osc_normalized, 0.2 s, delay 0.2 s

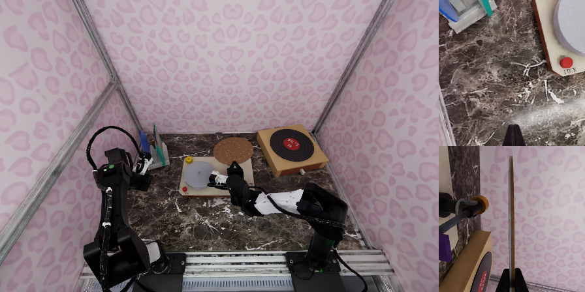R 363 -6 191, 99 0 -15, 15 12 98, 4. L 273 374 192, 40 -11 -91, -26 -97 0, 0. Camera -115 61 888, 65 0 -76, -1 -100 -1

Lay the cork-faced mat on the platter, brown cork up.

[-0.064, 0.149, -0.067, 0.006, -0.008, 0.069, 1.00, 0.000, 0.000, 0.000, 0.000, 0.000, 0.000, 1.00]
